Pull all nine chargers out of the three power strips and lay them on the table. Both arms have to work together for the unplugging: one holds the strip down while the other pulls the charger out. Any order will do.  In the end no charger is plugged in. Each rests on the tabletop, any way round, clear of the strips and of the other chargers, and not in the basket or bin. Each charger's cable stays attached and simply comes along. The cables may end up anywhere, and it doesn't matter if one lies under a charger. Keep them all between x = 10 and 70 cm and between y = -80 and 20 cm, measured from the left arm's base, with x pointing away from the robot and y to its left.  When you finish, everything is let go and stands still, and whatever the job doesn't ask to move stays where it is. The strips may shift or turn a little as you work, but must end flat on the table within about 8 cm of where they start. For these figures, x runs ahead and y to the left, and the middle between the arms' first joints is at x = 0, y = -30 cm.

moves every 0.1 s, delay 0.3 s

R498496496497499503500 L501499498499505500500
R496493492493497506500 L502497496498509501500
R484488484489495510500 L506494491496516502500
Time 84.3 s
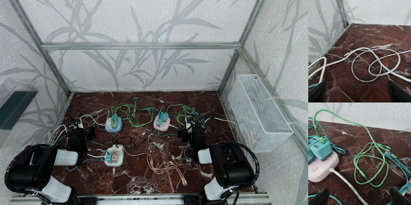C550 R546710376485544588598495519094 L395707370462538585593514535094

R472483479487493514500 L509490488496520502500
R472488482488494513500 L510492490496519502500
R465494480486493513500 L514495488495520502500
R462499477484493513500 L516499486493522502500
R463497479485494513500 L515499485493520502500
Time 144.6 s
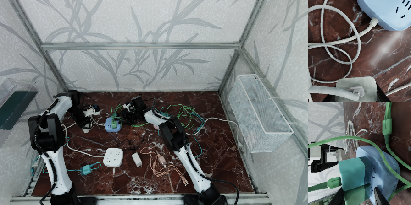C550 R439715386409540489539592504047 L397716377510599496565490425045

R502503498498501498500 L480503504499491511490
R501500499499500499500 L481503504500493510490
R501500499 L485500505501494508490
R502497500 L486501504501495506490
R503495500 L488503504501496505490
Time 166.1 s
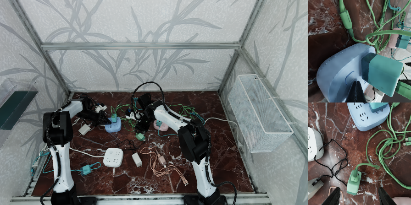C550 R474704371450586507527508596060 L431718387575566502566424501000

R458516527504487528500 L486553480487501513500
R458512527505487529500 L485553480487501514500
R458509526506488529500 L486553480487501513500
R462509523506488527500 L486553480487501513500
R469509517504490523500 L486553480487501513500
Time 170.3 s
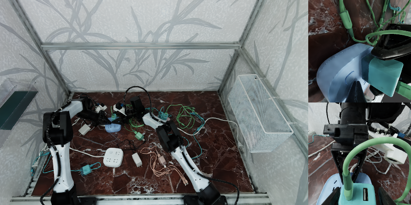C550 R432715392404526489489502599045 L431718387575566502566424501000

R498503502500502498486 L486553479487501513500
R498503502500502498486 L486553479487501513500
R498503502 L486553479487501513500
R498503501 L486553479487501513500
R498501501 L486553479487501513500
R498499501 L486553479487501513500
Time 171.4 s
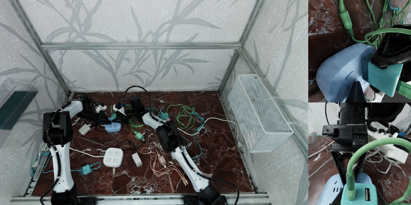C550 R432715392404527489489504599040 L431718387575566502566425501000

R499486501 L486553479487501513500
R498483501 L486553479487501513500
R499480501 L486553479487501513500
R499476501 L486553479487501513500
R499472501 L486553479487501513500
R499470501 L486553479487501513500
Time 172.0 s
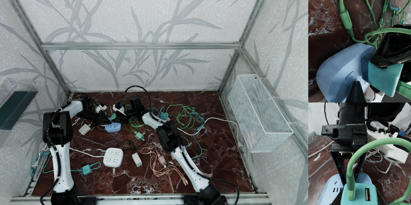C550 R432715392405528489490504599040 L431718387575566502566425501000

R499467500 L486553479487501513500
R499464501 L486553479487501513500
R499462501 L486553479487501513500
R499460500502500502490 L486553479487501513500
R500461501502500503490 L486553479487501514500
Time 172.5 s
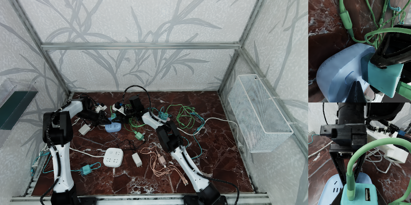C550 R431715392405529489490505599040 L431718387575566502566425501000

R500461501503500503490 L486553479487501514500
R500461501503500504490 L486553479487501514500
R500461501503500504490 L486553479487501514500
R500461501503500504490 L486553479487501514500
R500461501503500504490 L486553479487501514500
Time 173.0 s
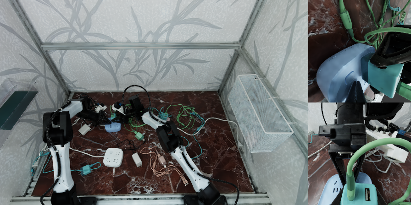C550 R431715392405530490491505599040 L431718387576565502565424501000

R500462501503500504490 L486553479487501514500
R500463501503499504490 L486553479487501514500
R500464501503498505490 L486554479487501514500
R500465501504497506490 L486554479487501514500
R499466501505497507490 L486555480487501514500
R498468501506497507490 L485555480487501514500
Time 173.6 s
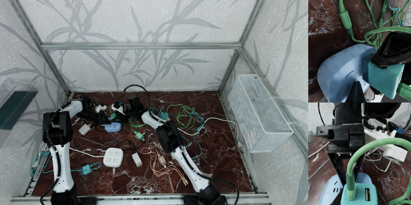C550 R431715392406533491493507600040 L431718387576565502565424501000

R497469500506497507490 L485555480487501514500
R497469500507496507490 L485555480487501515500
R497471500507496507490 L485555480487501515500
R497473500507496507490 L485556480487501515500
R496475499507496506490 L485556479487501515500
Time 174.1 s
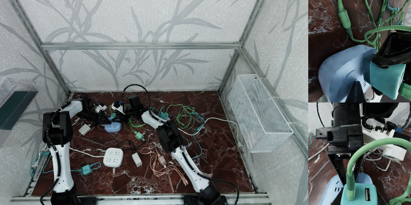C550 R432714392406533491494510599040 L431718387576565502565424501000

R496476499507496506490 L485557479487501515500
R500507502 L487553480487501513500
R503568504489505489490 L487553480487501513500
R502612507479507482490 L487553480487501513500
R502618507477507481490 L487553480487501513500
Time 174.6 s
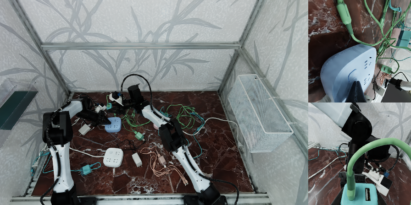C550 R430677391402513488486483598040 L431718387575566502566425501000

R502602507481506483490 L487553480487501513500
R502579505485505486490 L488553480487501513500
R502554502489503490490 L487553480487501513500
R502532500493502494490 L487553480487501513500
R501514499497501497490 L487553480487501513500
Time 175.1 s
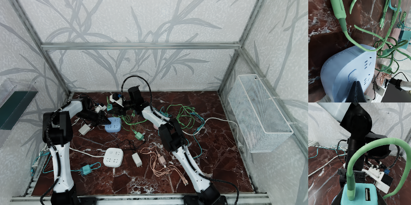C550 R430697392403523490489497599040 L431718387575566502566425501000

R500503499 L487553480487501513500
L488553480487501513500
L487553480487501513500
L488553480487501513500
L488553480487501513500
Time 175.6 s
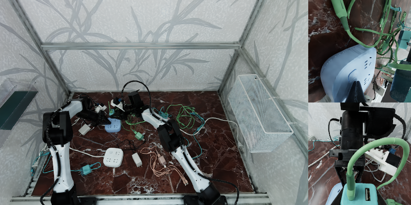C550 R431705393404528491492503600040 L431718387575566502566425501000

R503499499499502498490 L487553480487501513500
R506498500498506495490 L487553480487501513500
R515497504496511490490 L488553480487501513500
R521482509498516488490 L487553480487501513500
R527477513498519486490 L487553480487501513500
R530481516498521485490 L487553480487501513500
R531485519498521484490 L487553480487501513500
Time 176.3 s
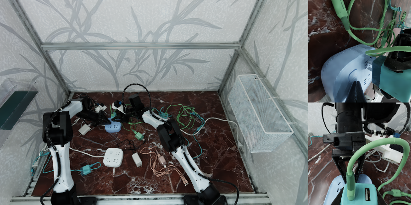C550 R434712391407536495499509600040 L431718387575566502566425501000

R532489520498522484490 L487553480487501513500
R532491519497522484490 L487553480487501513500
R532493517496522484490 L487553480487501513500
R531494518496522484490 L487553480487501513500
R533497517496523483490 L487553480487501513500
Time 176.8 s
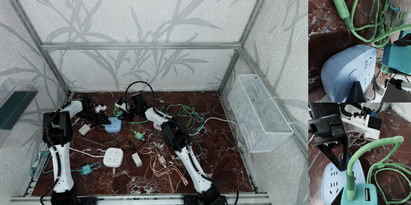C550 R444714396417554512521511597040 L431718387575566502566425501000

R534503518495523482490 L489543483489501511500
R534506518494524482490 L492534487491501509500
R530504518495523483490 L494525490494501507500
R527508518496523484490 L495517493495500505500
R521511513496518487490 L495516494496500505500
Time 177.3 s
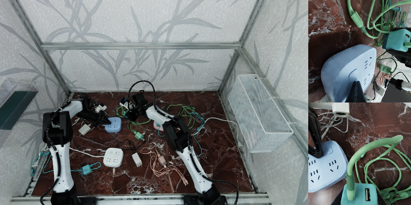C550 R456719401438574526547509588040 L431718387575566502566425501000

R517519508496514489490 L496510496497500504500
R514520505496511491490 L498505498498500503500
R511517505498510493490 L499501499499500502500
R508512505499508495490 L499498501500500501500
R507514504499506496490 L498496501
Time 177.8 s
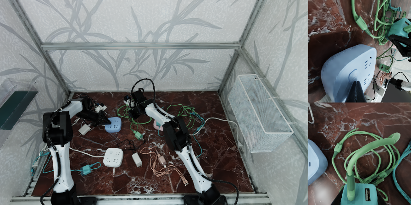C550 R463721405454582533563504578040 L431718387575566502566425501000

R505516503499505496490 L498493501
R505517503499504496490 L497493500
R505517503499504496525 L497491499
R505516503499504496525 L497490500
R504516502499504496519 L497490500
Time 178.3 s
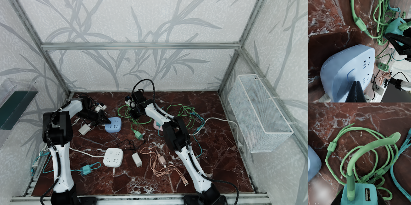C550 R464722406457584534566503575040 L431717387575566502566425501000

R502508502500503498500 L498492500
R501503502 L498495499
R501503502 L498497500
R500503501 L498498500
R499502501 L498498500
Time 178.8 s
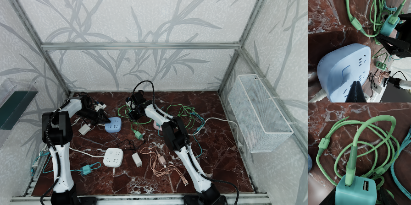C550 R465726406460585535568501574064 L431715387575566502566425501000

R499502500 L498498500
R498501500 L498499501
R498501500 L498500501
R498501500 L498501501
L498501500
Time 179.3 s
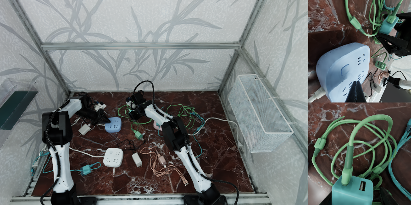C550 R466726407462585536570501572064 L431714387575566502566425501000

hold
hold
hold
hold
hold
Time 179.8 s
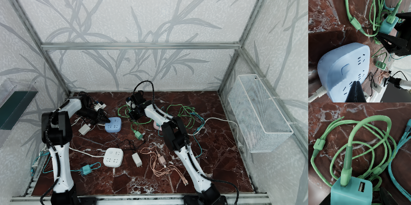C550 R466727407462585536570500572064 L430714387575567502567425501000

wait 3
R501494497500498501500 L500497500
R503488495500496502500 L499494500500500498500
R508475490501495503500 L503488501500501497500
R513462485501493504500 L507483501499501495500
R515456484501493504500 L509483501499501494500
R518446486503493506500 L519484500498501493500
R522438487505494507500 L528487500497501492500
R525435488506494507500 L532486501497500492500
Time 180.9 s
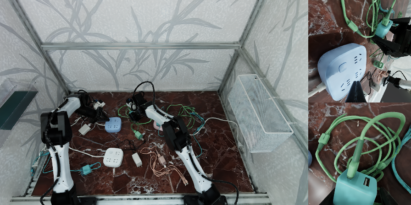C550 R467726402460586533566502575064 L430710389575566503566425499000

R525431490508494508500 L539486503498501491500
R525433489508493508500 L541487504498500491500
R526440486507493507500 L539487507499500491500
R529445484507493507500 L538488508499499491500
R532449481506493507500 L538488509500499491500
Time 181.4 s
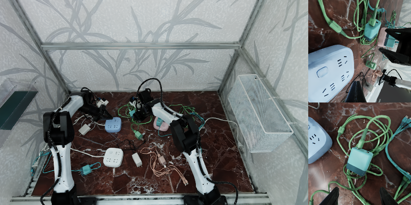C550 R475711396455584531561504579064 L438706389578563500563422500000

R533452480506493507500 L538490509499499491500
R534453481506493507500 L539491508499500490500
R536455480506492507500 L540492509499500490500
R536459479506492506500 L539494509499500490500
R539464477505492506500 L540498508498500491540
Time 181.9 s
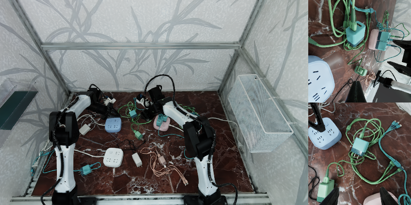C550 R487699390449580530556505582064 L450703391581559500559419500000

R540468476505491506500 L540500508498500491540
R539472475504491506500 L539502508498500491532
R541477476504491506500 L540504508498500491507
R542482476504491506500 L540506509497501491500
R541485477504490506500 L539509509497501491500
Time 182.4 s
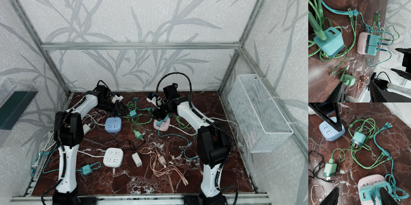C550 R500691386444577530552504585064 L461700393584554500554416498041

R541491480504490506500 L540511508497501491500
R539496483504490506500 L540511506496501491500
R536500484504490506500 L539510507497501491500
R531507490504490506500 L540511507497502491500
R526516495504489506500 L540511507498502491500
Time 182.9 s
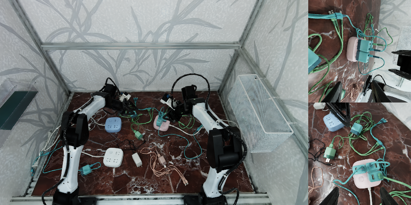C550 R519691382438573529546504589064 L475699396587549500549413498046

R521523498502489506500 L539510506498502492500
R511526502501490506500 L534510505498502492500
R502518504502492506500 L528510504498502492500
R497508507504493507500 L523511503498502493500
R495499510505494506500 L519512502498502493500
